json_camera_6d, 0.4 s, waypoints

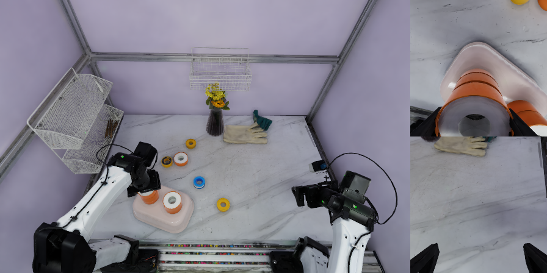R 371 186 748, -11 -7 99, 99 -12 10, 95. L -225 198 795, -6 49 87, 96 -21 19, 67. Camera 880, 0 -65 -76
{"right": {"position": [0.371, 0.186, 0.748], "rotation": [-0.115, -0.990, -0.082, 0.987, -0.123, 0.105], "gripper": 0.095}, "left": {"position": [-0.225, 0.198, 0.795], "rotation": [-0.274, -0.848, 0.454, 0.960, -0.209, 0.188], "gripper": 0.067}}

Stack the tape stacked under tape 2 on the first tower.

{"right": {"position": [0.371, 0.186, 0.748], "rotation": [-0.116, -0.990, -0.084, 0.987, -0.124, 0.106], "gripper": 0.096}, "left": {"position": [-0.226, 0.198, 0.795], "rotation": [-0.272, -0.849, 0.453, 0.960, -0.208, 0.187], "gripper": 0.059}}
